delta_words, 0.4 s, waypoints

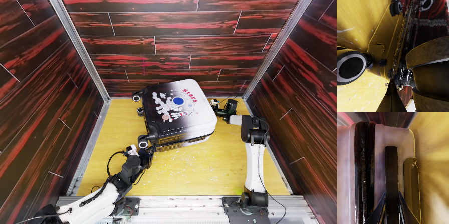R 247 728 599, -96 8 26, 8 100 0, 23. L -90 684 294, 43 33 84, 14 -95 29, 0. Camera 797, -1 78 63, 100 1 0

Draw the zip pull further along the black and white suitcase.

R left 1 near 4 ccw 2 tipleft 1 close 23 L right 10 up 9 near 1 tipaway 1 ccw 10 tipright 2 open 1
